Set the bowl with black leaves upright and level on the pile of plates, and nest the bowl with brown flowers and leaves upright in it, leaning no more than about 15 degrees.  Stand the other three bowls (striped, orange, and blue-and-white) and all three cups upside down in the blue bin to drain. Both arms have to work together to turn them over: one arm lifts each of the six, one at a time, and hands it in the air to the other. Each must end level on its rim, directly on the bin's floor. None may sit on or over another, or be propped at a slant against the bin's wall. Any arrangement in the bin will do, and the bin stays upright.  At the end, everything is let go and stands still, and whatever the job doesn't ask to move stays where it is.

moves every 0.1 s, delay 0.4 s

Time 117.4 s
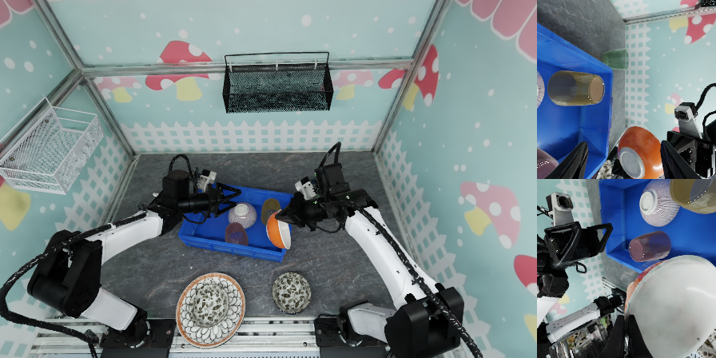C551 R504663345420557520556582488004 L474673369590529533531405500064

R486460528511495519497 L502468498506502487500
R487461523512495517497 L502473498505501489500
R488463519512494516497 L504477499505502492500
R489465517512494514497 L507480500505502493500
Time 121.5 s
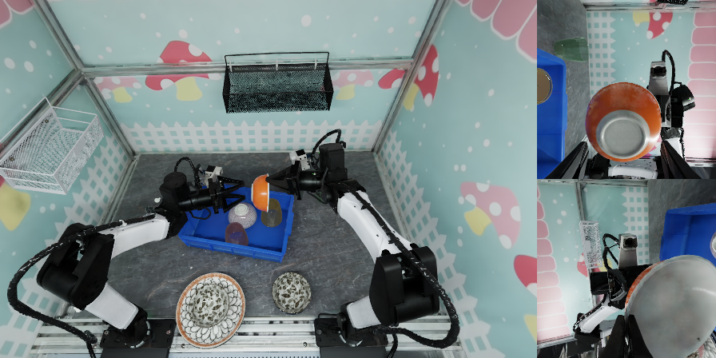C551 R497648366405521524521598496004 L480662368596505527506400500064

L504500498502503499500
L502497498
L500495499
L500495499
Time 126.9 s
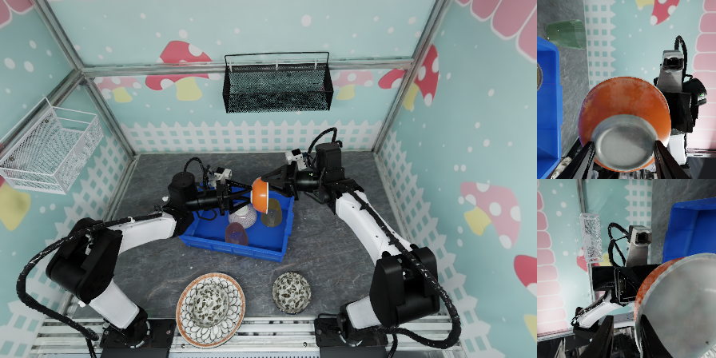C551 R494647364404521521521598499023 L485663365598505519505400501052

R529533466493507483500 L470504500512491520490
R521540475490506484500 L476505502510493516490
R521548474488507482500 L477505502509494517490
R522549471488507480500 L476501503510494517490
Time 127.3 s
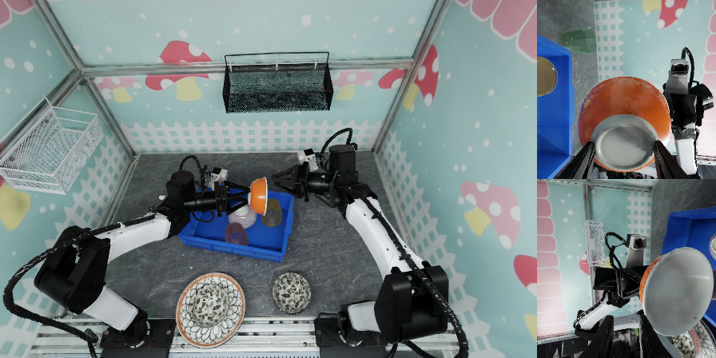C551 R504642360406520529522597503024 L482663364595517525518402496052

R521544473490507482500 L479494504511495514490
R522544469490506480500 L477490504512495515490
R522549467490505477500 L477491504512496516490
R521547470489505479500 L479492504511496515490
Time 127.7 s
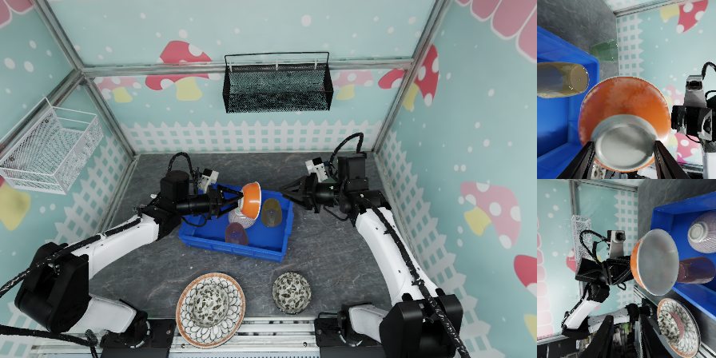C551 R508647353410531529532595501024 L476667363590531531534406494052

R522548467490504477500 L477492503511497516490
R523549463490503475500 L476493503511497518490
R520546466491503477500 L479491504510497515490
R521546464491502475500 L478491504510498516490
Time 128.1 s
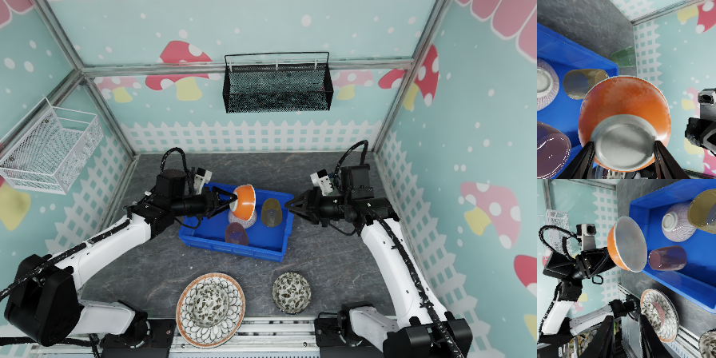C551 R512654344416544531546589498024 L470668362582543538550414489052

R523548462491502473500 L476492503510498518490
R522544468492502476500 L480492503509499515490
R525545466493502474500 L478491503509499517490
R527546465494502472500 L477492503509499519490
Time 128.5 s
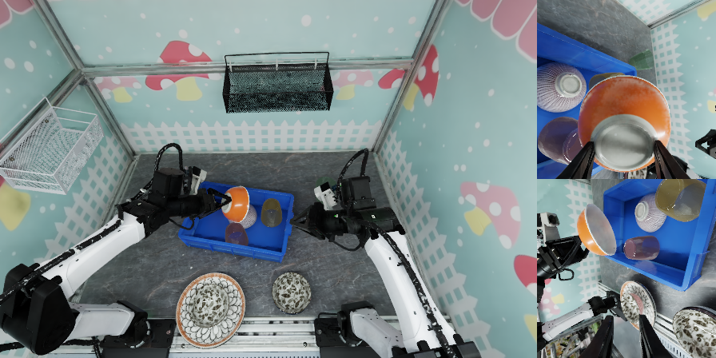C551 R516661335425559530561579497024 L464669362571556543566426486052

R524541469494502476500 L481491503508500515490
R528542468495503474500 L480492503508501517490
R530544468496504472500 L478493502508501519490
R527541473495504476500 L482492503507501516490
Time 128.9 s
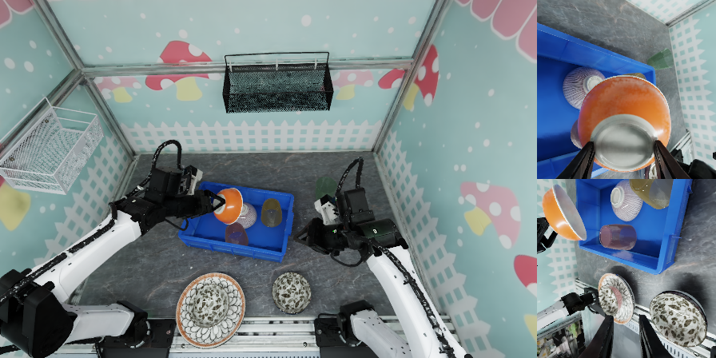C551 R519669325437572528575566499024 L457670362559566546579440484052

R531541474496506474500 L482494502507502517490
R533541475498507473500 L481496502506502518490
R529540477497506475500 L484496502505502516490
R531538482499508477500 L485498504504501516490
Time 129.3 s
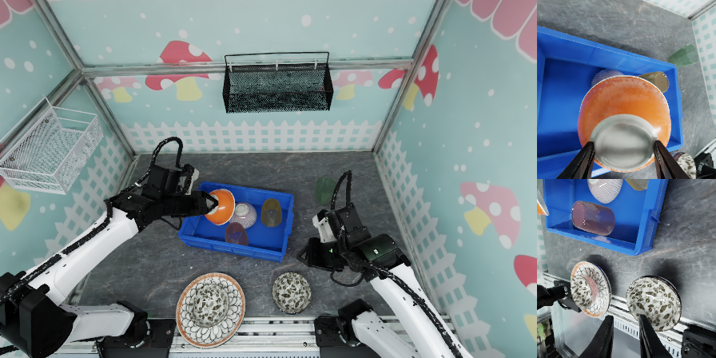C551 R521675317446580527584554505024 L452671362548573548587454482052

R530536489500510479500 L487501505503501515490
R528535489500508480500 L489503505502501514490
R527531493501509481500 L490505506502500512490
R525525498502510484500 L492503505502500509490
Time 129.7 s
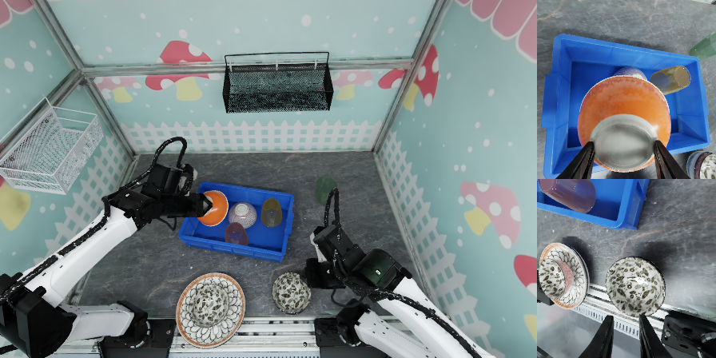C551 R524682308457587526590541510024 L447671361536579550593470479052

R523523502502510487500 L495503506501500507490
R522522505502509488500 L497505507500500505490
R520522505502508489500 L499506507500500504490
R517521506502506490500 L500506507500499504490
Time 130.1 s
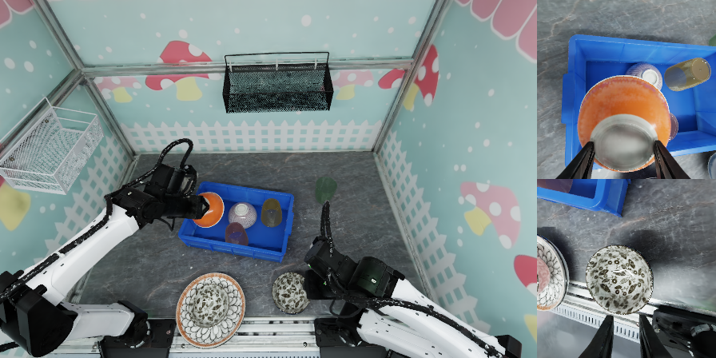C551 R526689303466591525594532511024 L444672361527582550596483478052

R515520506502506491500 L500505507500499504490
R514520506503505492500 L500506507500499504490
R515518506503505492500 L500504507
R515515505502505492500 L500500506
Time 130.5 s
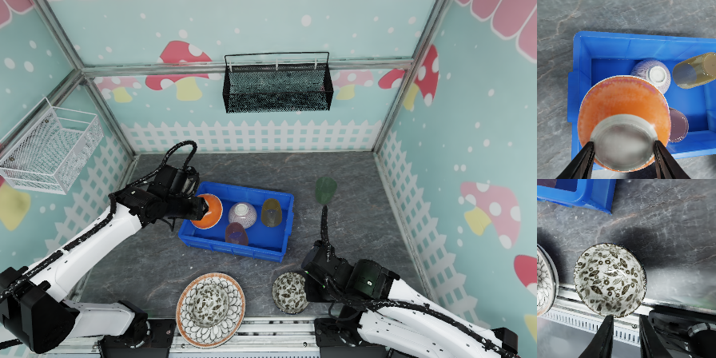C551 R527692303470592526596529507024 L443674361522584549597487477052

R516512505502505492500 L500499506
R516512505502505491500 L500498506
R516512504502505491500 L499498506
R517512504502505491500 L500498506
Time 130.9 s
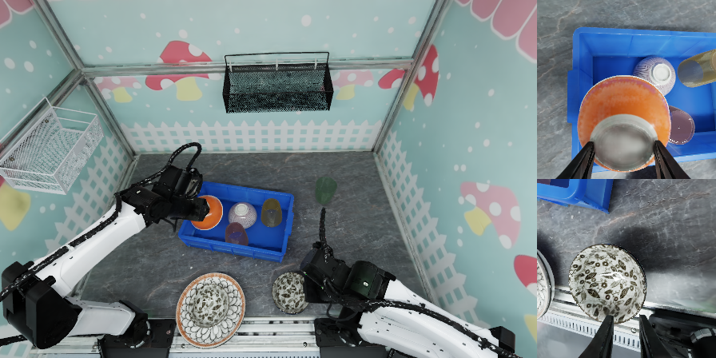C551 R527695303470592526596529507024 L444677361520585548597490478052

R516510504502505492500 L500498505
R513507503501504493500 L500498504
R509504501501502495500 L499498503
R506503500500501497500 L500498503
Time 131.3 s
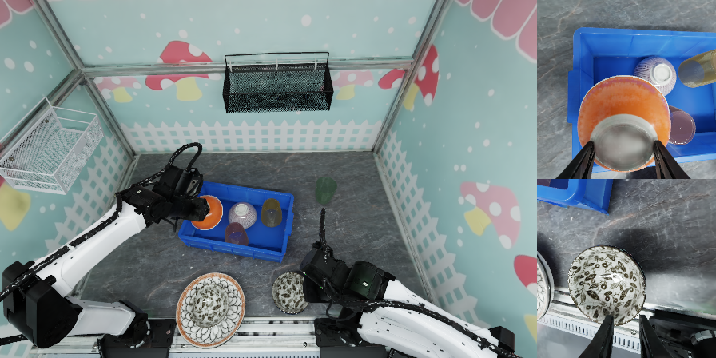C551 R527695304472592527596528507024 L444677361519586548597491478052

R503502499 L500499502
hold
hold
hold
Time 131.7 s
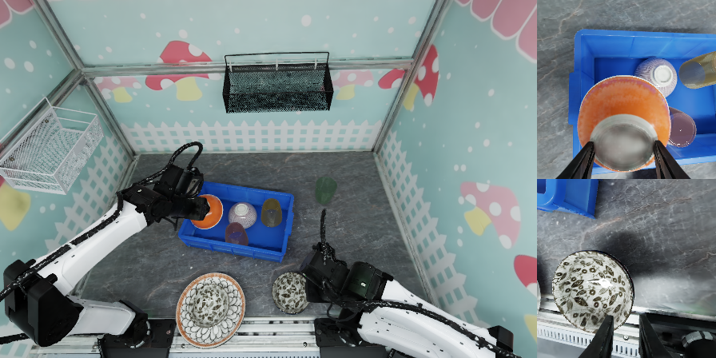C551 R530697305477593529597522504024 L444676362519585549597491478051

hold
hold
hold
hold
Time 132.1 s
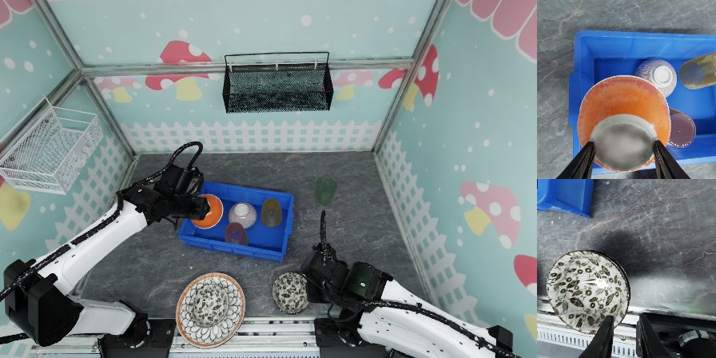C551 R531698305479593529598521504024 L444676362519585549597491478051

hold
R499502500 L501505500497501500490
R499505501 L503509501495501501490
R499508501 L505518502492501502490
R498510502499500502500 L506525502489501503490
R496511502 L504531499487501504490
R494512503500499503500 L503534497487500504490
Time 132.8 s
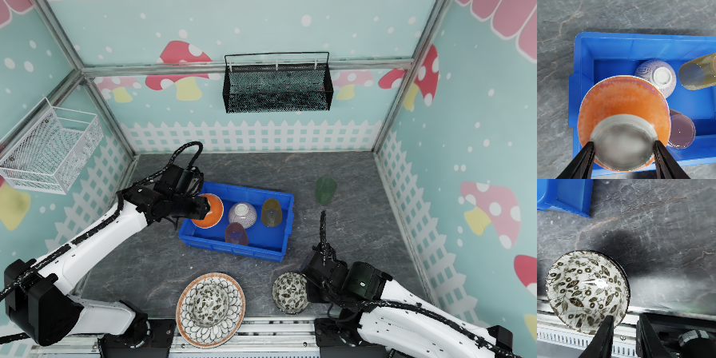C551 R531698305479593529598521504024 L444677363519585549597492478051

R491514502500497503500 L500535494487500505490
R490515503501498504500 L499535493487500505490
R490513504501498504500 L498535493486500505490
R490510504501498504500 L498533492487499504490
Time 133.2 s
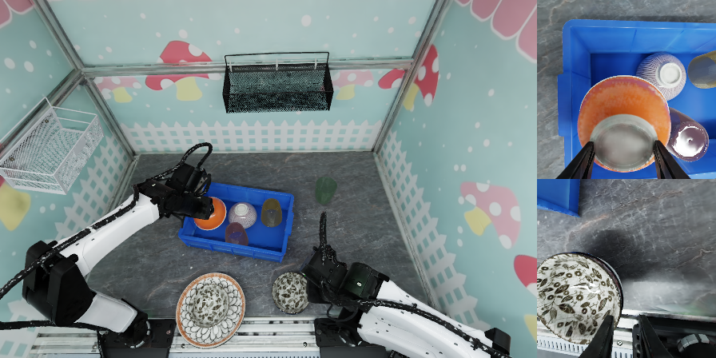C551 R532702305481594528598519501024 L446685365515590541597494478051

R490504503501498504500 L498523492490500503490
R492501502501498503492 L498519492491499502490
R493500501501498503492 L498517492491499502490
R495500501500499502495 L498518492491499502490
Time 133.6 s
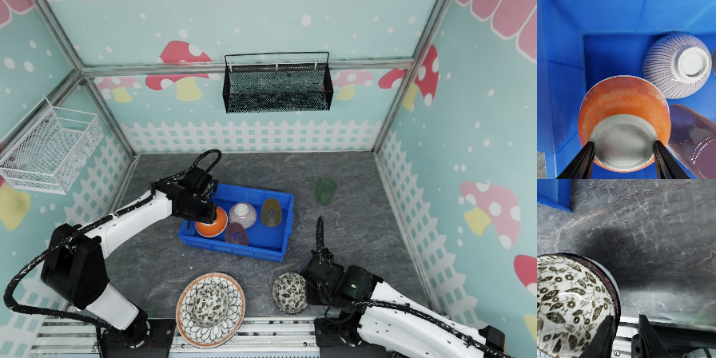C551 R532707305481594527598519502024 L446696365509595531598497479051

R495500501500499502492 L497517492491499502490
R495500500500499502493 L497514491492499502490
R496500500 L497513492493499501490
R498500499 L497511492493499501490
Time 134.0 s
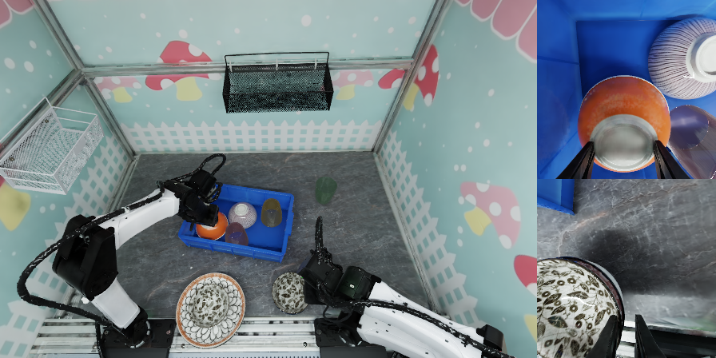C551 R531708306480594528598520502017 L446701365507596526598499479051

R499500499500499501491 L496511491493499501490
R499500500500499501491 L496512491492499502490
L496512491492499501490
L496510491493499501490
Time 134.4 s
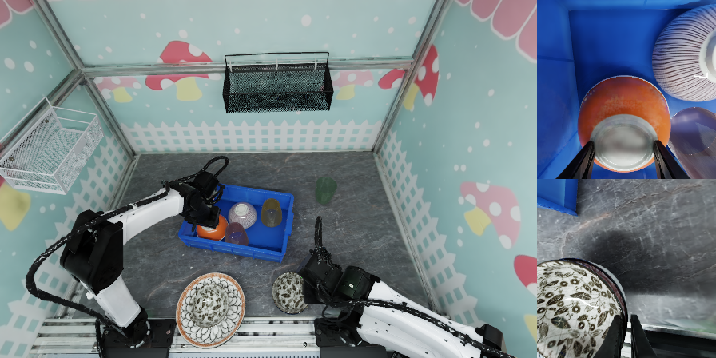C551 R530708306479594528598521502009 L446705366505597523598500479051

L495507490493499501490
L495506490494499501490
L495506490494499501490
L495506489494499501490
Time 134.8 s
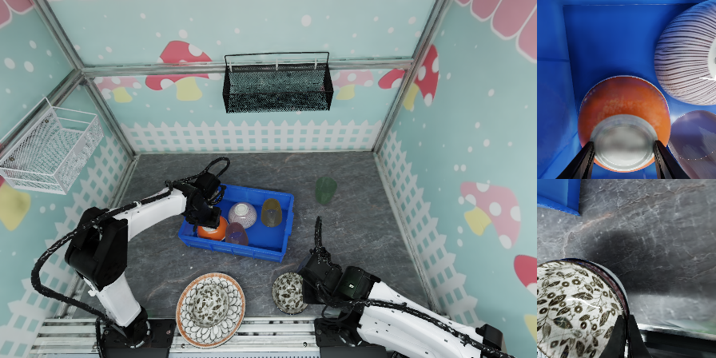C551 R529708306478593528597522503003 L446707366504598521598500479051

L495506489494499501490
L495506489494499501490
L496506490494499501490
L496505491495499501490
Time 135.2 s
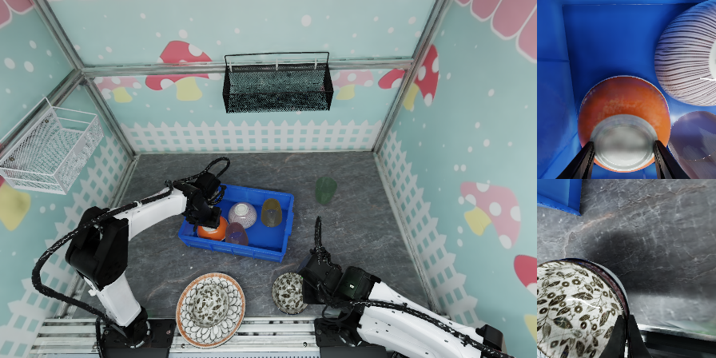C551 R529708306478593528597522503003 L446707366504598521598500479051

L497504492496500501490
L498504494497500501490
L498503495
L499503497
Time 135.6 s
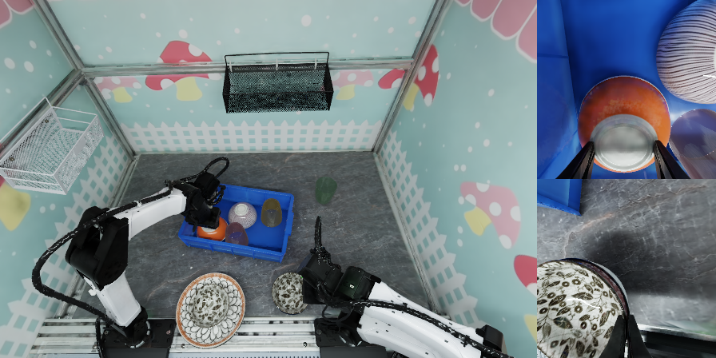C551 R529708306477593528597522503003 L445708365504598518598500479051

L499502498
L499502498
L499502498
L499502498
L499502498
L499502498
L499502498
L499502498
L499502498
L499502498499500501514
L499502498499500501510
L499502498499500501507
hold
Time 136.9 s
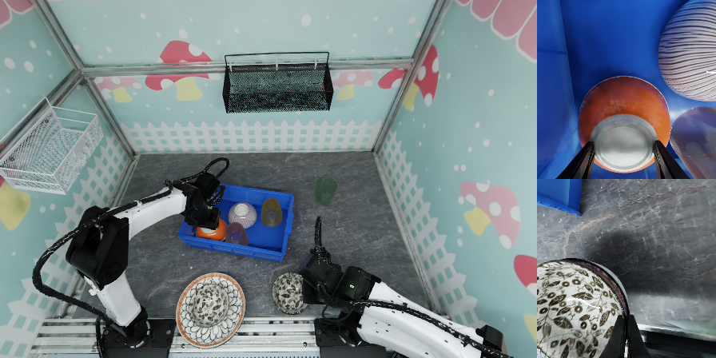C551 R529708306477593528597522503003 L445708364504598517598500479051

hold
hold
R501496499 L501490501503500499500
R501491499 L501480502506500497500
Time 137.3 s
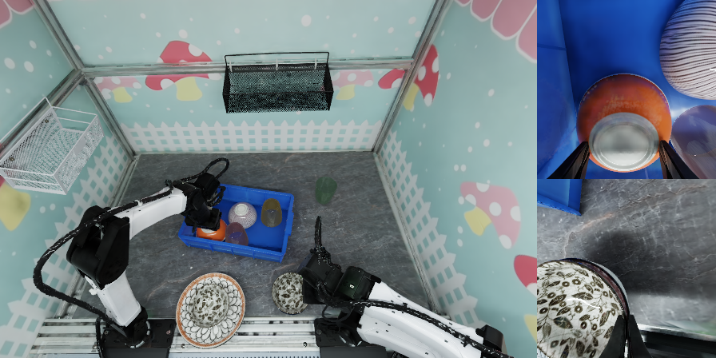C551 R529708306477593528597523503003 L445708364504599516598500480061

R501482499 L502465503511499493500
R500472499 L502449505515499489500
R497461502 L504442508516496482500
R494454506503501503498 L506443512516494477500
R487454506504500504498 L505455510512492474500
R481458506504500505498 L507462509510492472500
R472465504504499506498 L510463510510492470500
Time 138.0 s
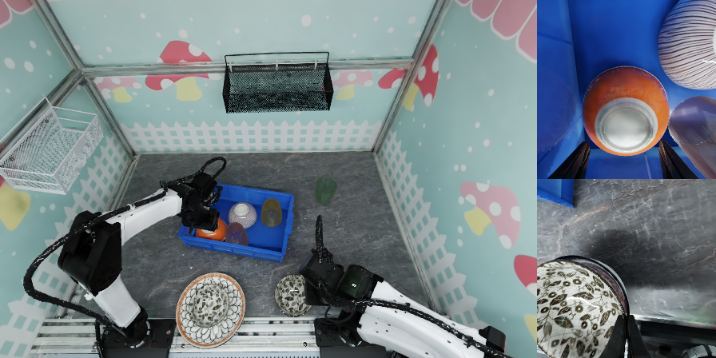C551 R532705304481595525598519503003 L444703362507598519598497480061

R465469505505500508498 L511460512511492469500
R455473506506501510498 L512459513511493469500
R449475508507502511498 L513458513511494468500
R457478512508504512498 L513463513511497476500
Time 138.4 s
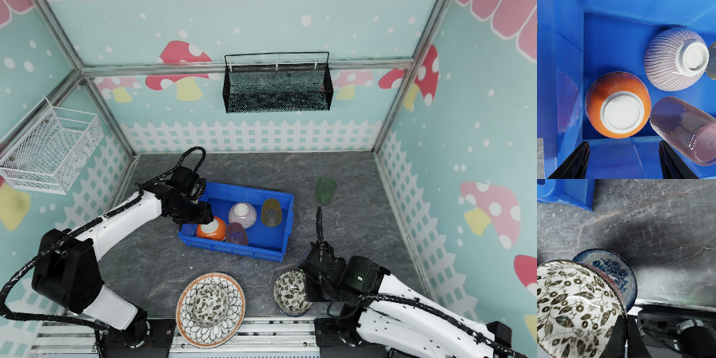C551 R529693303480595523598519506003 L442694362526593526597476491061

R452478513508504514498 L512462512511498476507
R447478512508503515498 L512460512512498476507
R449477510508502515498 L509462511512498478500
R443477510508502517498 L509460510512499477500
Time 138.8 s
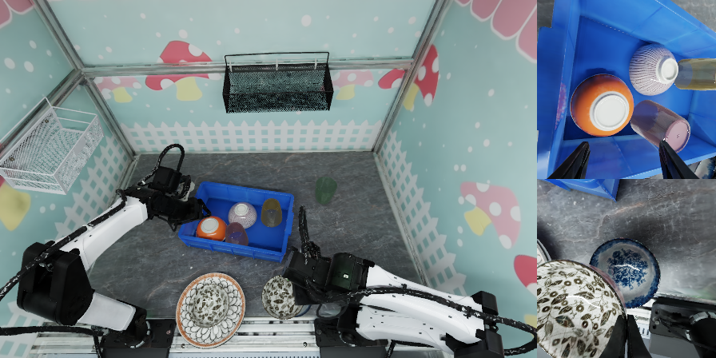C551 R521691300480596520598518511003 L442690362542586530590456500061

R441479509508502517498 L509458511513500476500
R443478509508502517498 L508460510513500478500
R439477509508501518498 L508458510513500477500
R436477509508501518498 L508455509513501476500
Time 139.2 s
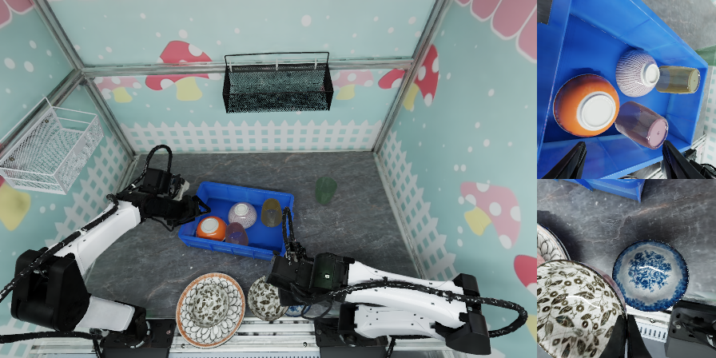C551 R512690300477595520597520513003 L443687363554578532581441505067

R441477508508501517498 L507457509513501478500
R437478507507501517498 L506455508514502477500
R436478507507501517498 L507453507514503476500
R441478507507501517498 L506455506514503479500
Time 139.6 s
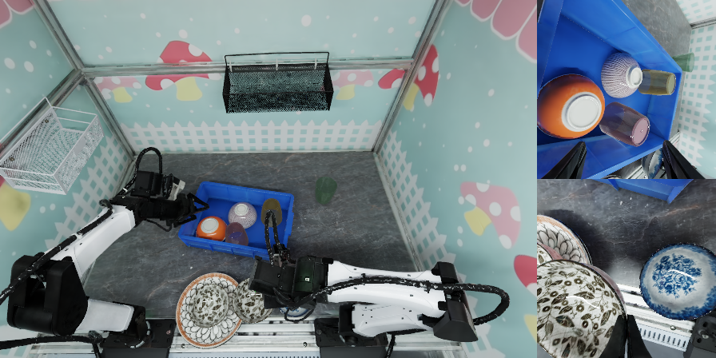C551 R501691299473594521596524516003 L443684363566567535569428509067

R443481507507501516498 L506454506514504479500
R447483507506501514498 L506453504514504479500
R448484507506502513498 L504454504514504480500
R454487507505502511498 L503453502514505479500
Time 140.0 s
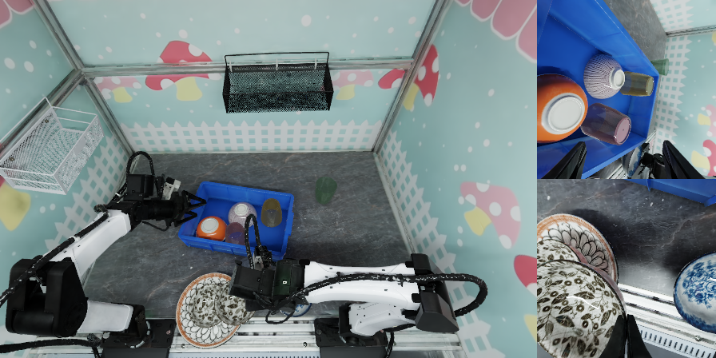C551 R489692298470593521595526519003 L443680364576554537554416512067

R462489507505502510498 L503451502515506479500
R468489507505503509498 L503454501515506483500
R473488507505503509498 L503456500515506485500
R475485507505503510498 L503458500515506486500
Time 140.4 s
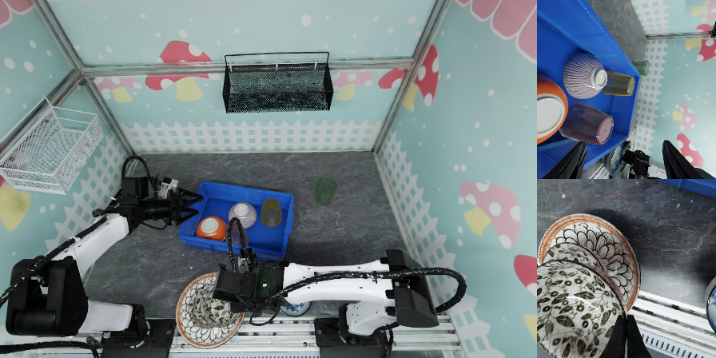C551 R480694298468592521594527521003 L443677365583540538538408513067

R475483507505503511498 L502462499514506487500
R475482507505503511498 L501465499513506489500
R476482507505503511498 L501466499513506490500
R478483507505502511498 L500467498512506490500
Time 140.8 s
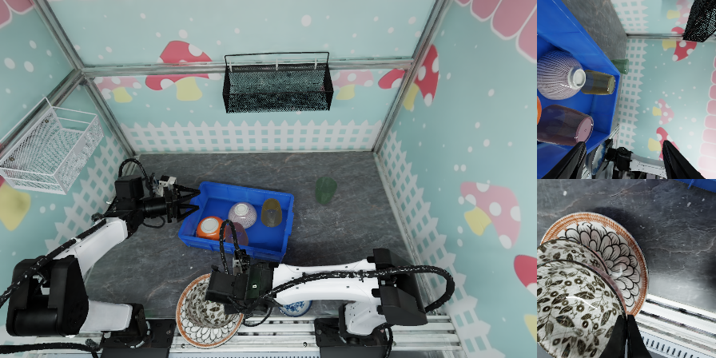C551 R477696298470593521594526522003 L443671366589525538523403511067

R484488505504502508498 L500470497512506492500
R491493503502501505498 L500472497512505495500
R495495501 L501475496513504497500
R497497501 L501478496513503499500
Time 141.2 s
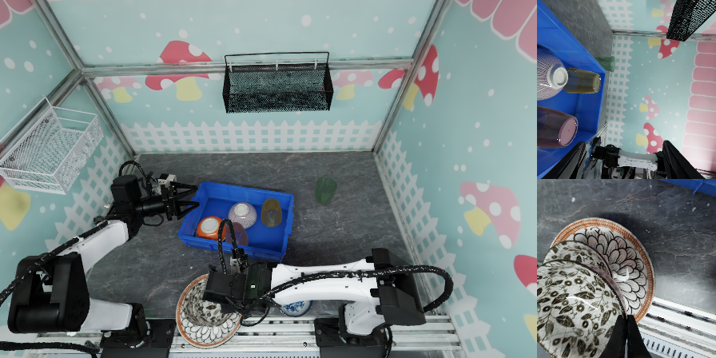C551 R474694298466591523593529521003 L443667367592515537512401510067

R499498500 L500480496512502499500
L500482496512502500500
L500484496511502500500
L500486497509501500500
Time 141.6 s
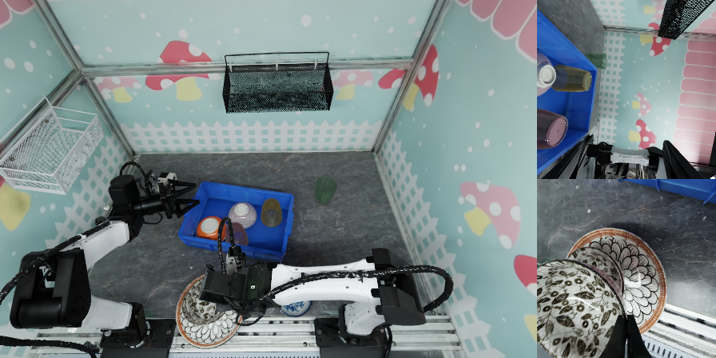C551 R471692299462589526592533521003 L443664367593510535507401509067

L500489498507501500500
L500492498505500500500
L500496499
hold
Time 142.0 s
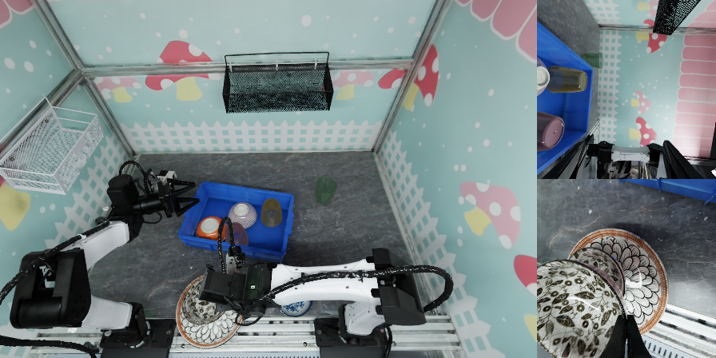C551 R471692300462589526592533521003 L444662366594507534506400504067

hold
hold
L499502501
L500501501
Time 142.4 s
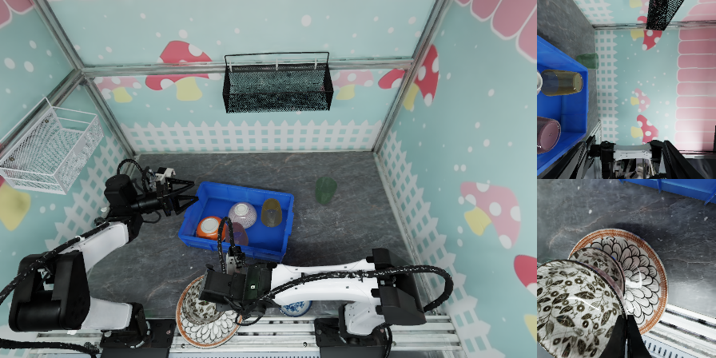C551 R471692300462589526592533521003 L444659366594505533506400498067

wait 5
R494502502
R487504505
R483513506499500497498
R483523506498499495498
R489527504498499493498
R495527502498499493498
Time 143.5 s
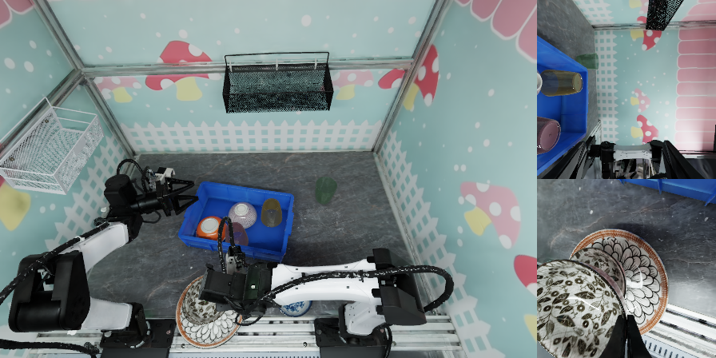C551 R470691300461588526592534521003 L444659366594505533506400498068

R496523500498499494498
R496521500498499494498
R497521500498499494498
R499519500498499494498
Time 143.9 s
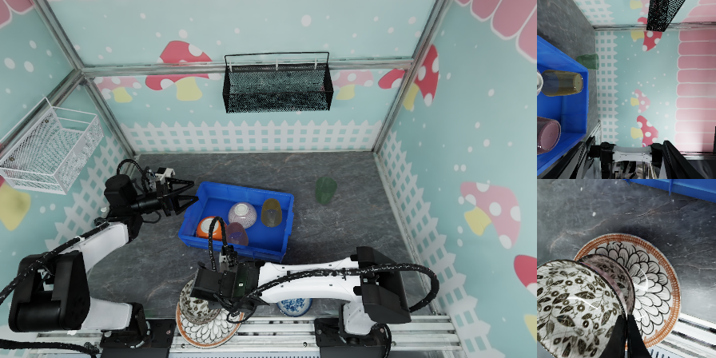C551 R466694301464589526593532520003 L443660366594505534506400498068

R500519500498499494498
R500519500498500494498
R500520500498500494498
R501519500498500494498
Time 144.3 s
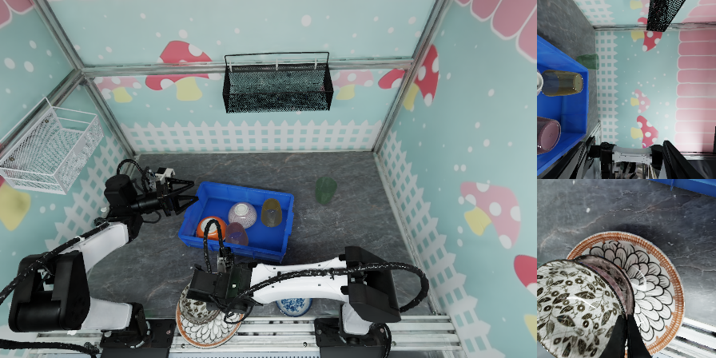C551 R465698301466591526594529521003 L443660366594505534506400498068

R502516500498500495498
R502513500498500496498
R502512500498500497498
R502512500498500497498
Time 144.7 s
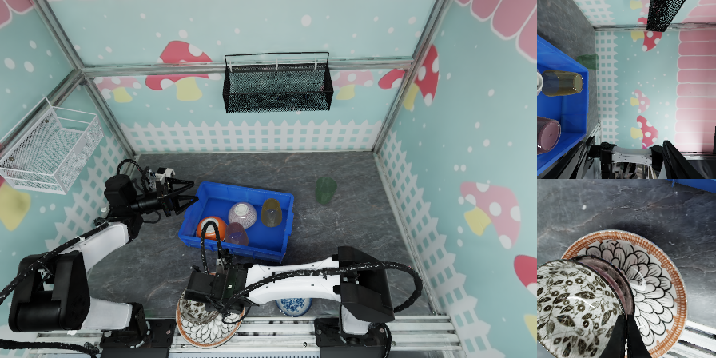C551 R464700301469592525594527521003 L443660366594505534506400498068

R503512500498500496498
R503511499499500496498
R503508499499500497498
R503504499
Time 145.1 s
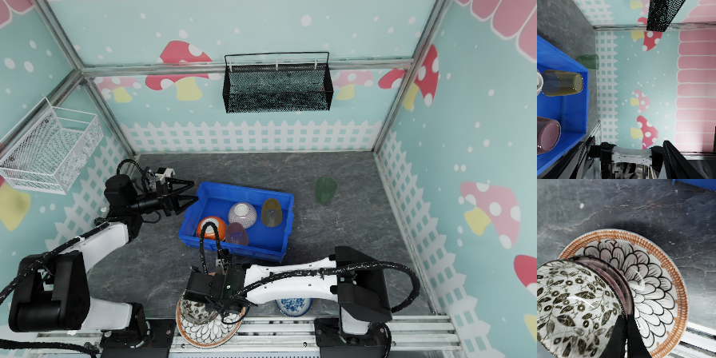C551 R464701301469592525594526521003 L443660366594505534506400498068

R503501499
R502501499
R502501499
R503501499
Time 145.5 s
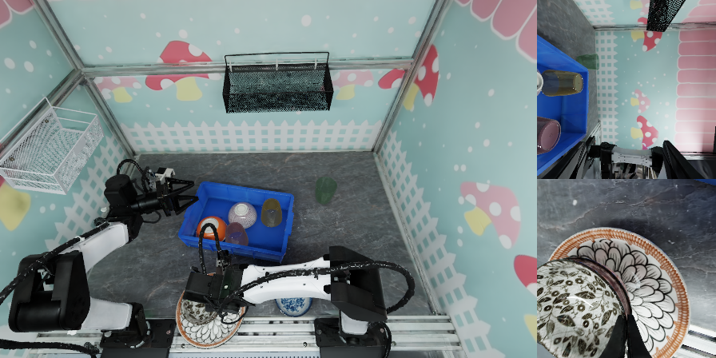C551 R464703301471593524595524520003 L443660366594505534506400498068

R502501499
R502501499
R502501499
R502501499
R502501499
R502501499
R502501500500500499520
R502501500500500499520
R502501500500500499515
R502501500
R502501501
R502501501
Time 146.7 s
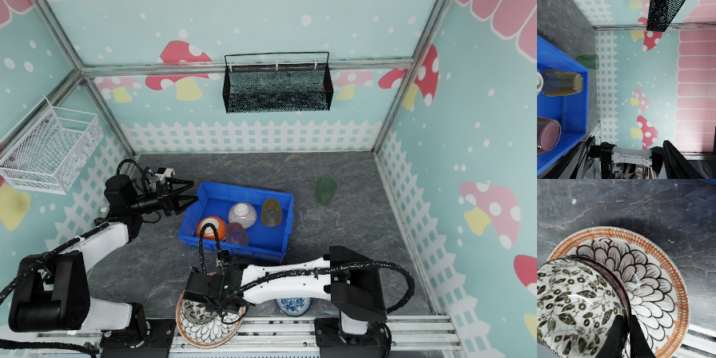C551 R464703301472593524595524520021 L443660366594505534506400498068

R503490499501499503500
R505479497501499506500
R515468497502500508500
R524461498503501509500
R537473499503503503500
R545488501503505496500
R546501503504506491500
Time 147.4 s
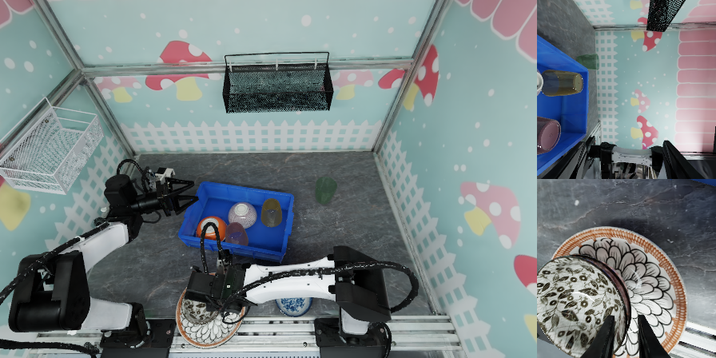C551 R465701301469592524594527520021 L443660366594505534506400498068

R548509505504507487500
R550510507504508486500
R550509507504509486500
R540507507504507489500
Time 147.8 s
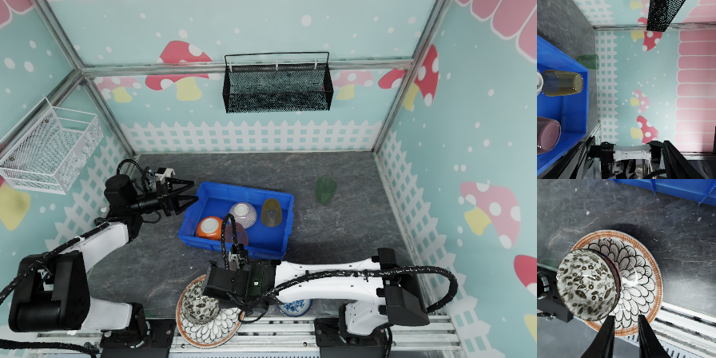C551 R476691300465590526593531518021 L443660366594505534506400498068

R534510508504507489500
R530514508504506488500
R528515509503506488500
R525514508503505488500
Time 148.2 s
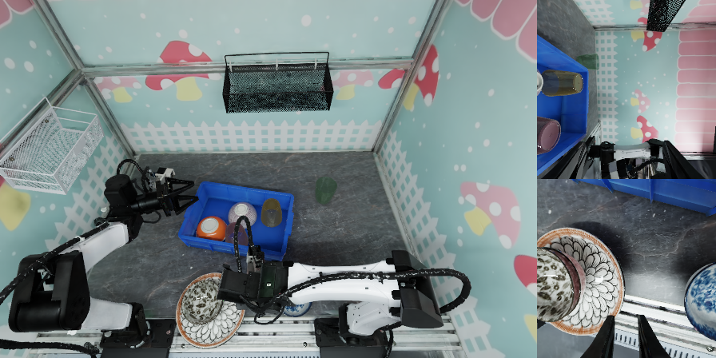C551 R487693301476593528597521514021 L443660366594505534506400498068

R522513508503505489500
R517511507503504491500
R515512507503503491500
R512512506503503491500
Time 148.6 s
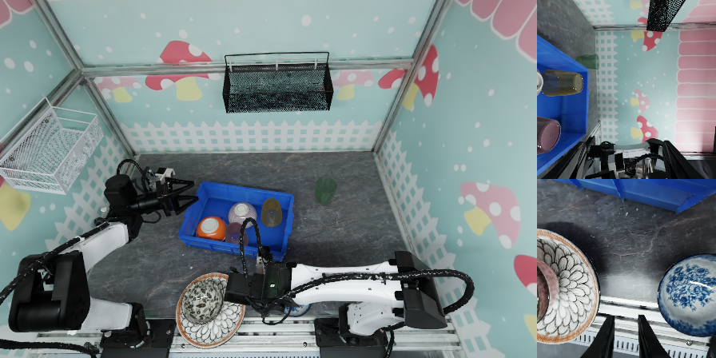C551 R495696301485594530599513511022 L443660366594505534506400498068

R511514506502503491500
R511514506502503490500
R511514507502503491500
R510511506502502493500
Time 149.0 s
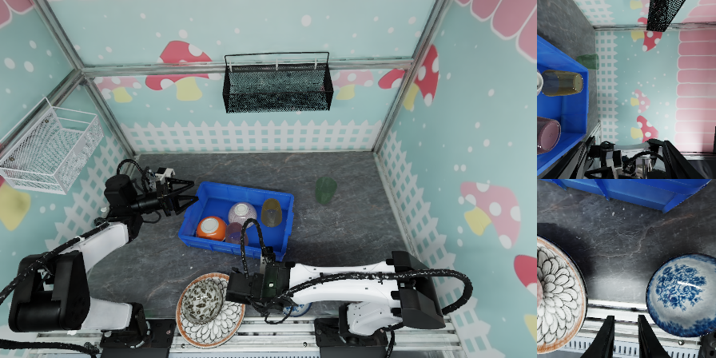C551 R497698302490595530599508509022 L443660366594505534506400498068

R509507505503502494500
R508505505503501495500
R507505505503501496500
R507504505503501496500
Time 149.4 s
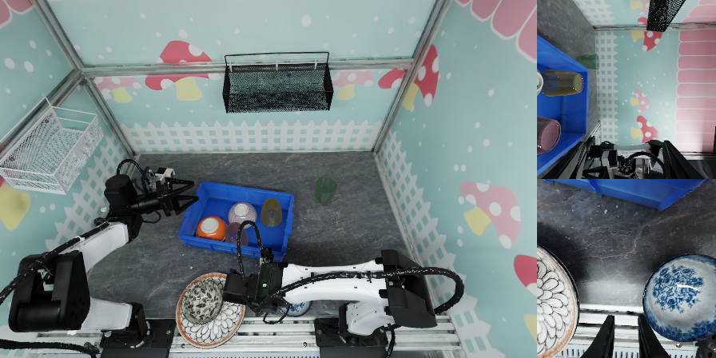C551 R498701303496595530600502507022 L443660366594505534506400498068

R507504504503501496500
R506504504502501496500
R505503503502501497500
R504502502
R503500501
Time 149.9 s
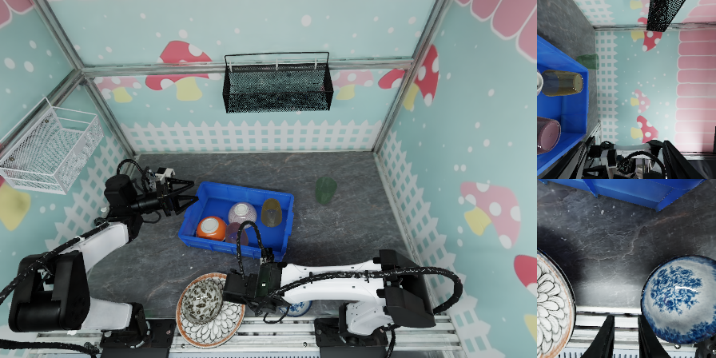C551 R499701303497595530600501507022 L443660366594505534506400498068

R502500500
hold
hold
hold
